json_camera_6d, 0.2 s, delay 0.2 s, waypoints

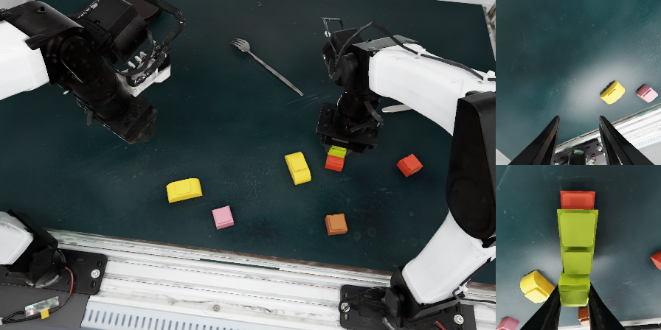R 173 -33 749, -1 45 89, 96 25 -12, 31. L -193 -67 667, 10 31 95, 80 53 -26, 54. Camera 700, 1 -45 -89
{"right": {"position": [0.173, -0.033, 0.749], "rotation": [0.273, -0.860, 0.431, 0.962, 0.247, -0.115], "gripper": 0.031}, "left": {"position": [-0.193, -0.067, 0.667], "rotation": [0.587, -0.786, 0.196, 0.804, 0.535, -0.260], "gripper": 0.054}}

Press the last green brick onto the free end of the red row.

{"right": {"position": [0.177, -0.032, 0.749], "rotation": [0.268, -0.862, 0.431, 0.963, 0.244, -0.111], "gripper": 0.000}, "left": {"position": [-0.194, -0.066, 0.668], "rotation": [0.595, -0.778, 0.202, 0.798, 0.543, -0.260], "gripper": 0.054}}
